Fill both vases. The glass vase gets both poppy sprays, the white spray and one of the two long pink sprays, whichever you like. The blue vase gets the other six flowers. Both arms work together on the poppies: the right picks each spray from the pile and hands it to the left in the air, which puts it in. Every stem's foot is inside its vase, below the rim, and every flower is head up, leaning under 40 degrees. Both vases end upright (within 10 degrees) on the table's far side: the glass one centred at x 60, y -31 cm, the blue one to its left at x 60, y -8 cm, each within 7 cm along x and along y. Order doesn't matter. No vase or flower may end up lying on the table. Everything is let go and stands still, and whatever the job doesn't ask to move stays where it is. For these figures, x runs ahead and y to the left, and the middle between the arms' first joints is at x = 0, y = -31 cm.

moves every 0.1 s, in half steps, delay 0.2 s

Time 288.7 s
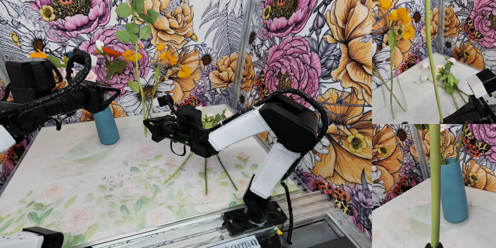C535 R462602396414501551550520584005 L449566380558514580581498442045

R502508501
R502508501
R502508501
R502508501
R500508500
R500508500
R500508500 L503494509501498498500
R500508500 L507488519501496496500
R501506498 L520484538502496492500
R501506498 L531482549502496488500
R501506498 L539486562502496488500
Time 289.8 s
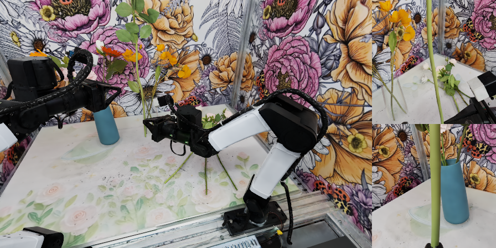C535 R462602396414501550550520585005 L450565382558514580581498442045

R501506498 L543486565502496488500
R500506500 L527486548501496490500
R500504500 L525488541502496492500
L520490536502496492500
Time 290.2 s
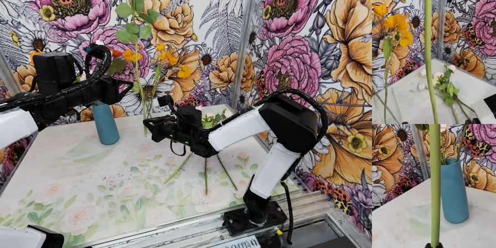C535 R462603396414501550550520585005 L457565391558513580581495442045

L527492535502498494500
L517500526
L514502523
L511500518
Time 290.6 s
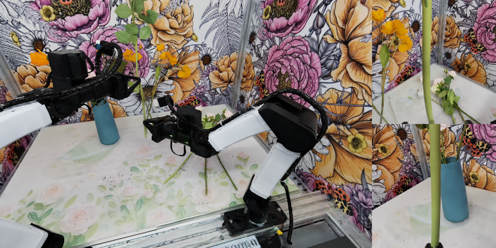C535 R462603396414502550550520584005 L461564397558511581581494442045

L515498519
L513502519
L511504518497500497500
L512504516
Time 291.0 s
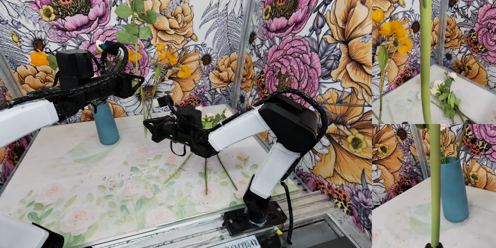C535 R462603396414502550550520584005 L463565400558510581581494442045

L512504514
L511506512496500499500
L508506509
L503504505
